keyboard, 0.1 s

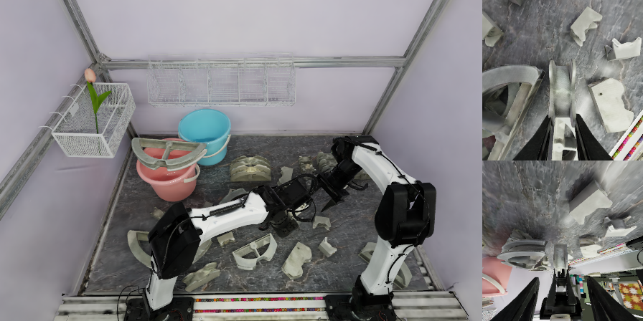R 260 726 420, -47 84 -27, 53 3 -85, 63. L 143 758 352, 29 93 22, 52 4 -85, 31. Camera 864, 0 77 64, 100 0 0

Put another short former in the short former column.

R> f2 s1 L> d2 f2 x31
